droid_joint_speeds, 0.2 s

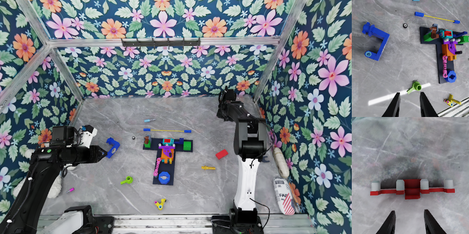R joints -2 130 101 -31 10 19, 551 -351 44, 47 -19 -86, -39 -92 -1, 39. L joints 6 59 52 -56 26 2, 245 256 178, 45 -39 -80, -14 -92 37, 27. Camera -119 -67 883, 62 1 -78, 0 -100 -1

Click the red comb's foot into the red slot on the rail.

[-0.02, 0.13, 0.06, 0.06, -0.01, -0.01, 0.58, 0.00, 0.00, 0.00, 0.00, 0.00, 0.00, 0.70]
